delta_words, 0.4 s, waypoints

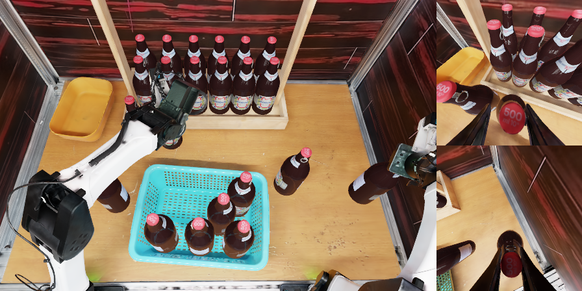R 465 613 302, 23 82 52, 92 -1 -39, 29. L -136 659 488, -29 59 75, 94 2 35, 55. Camera 867, 3 88 48, 100 -3 0

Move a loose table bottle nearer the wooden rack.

R left 32 up 10 away 33 cw 9 close 29 L right 2 up 20 near 3 tipaway 2 open 2
